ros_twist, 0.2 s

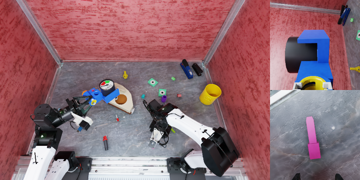R 150 -154 72, -16 10 -98, 49 87 2, 36. L 237 169 309, 60 -80 -4, -12 -4 -99, 36. Camera -83 -38 924, 52 1 -85, 1 -100 -1

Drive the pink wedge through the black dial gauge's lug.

right_twist: {linear: {x: 0.001, y: 0.001, z: 0.003}, angular: {x: 0.01, y: 0.00, z: 0.00}}
right_gripper: {position: 0.034}
left_twist: {linear: {x: 0.000, y: 0.000, z: 0.000}, angular: {x: 0.00, y: 0.01, z: 0.02}}
left_gripper: {position: 0.000}
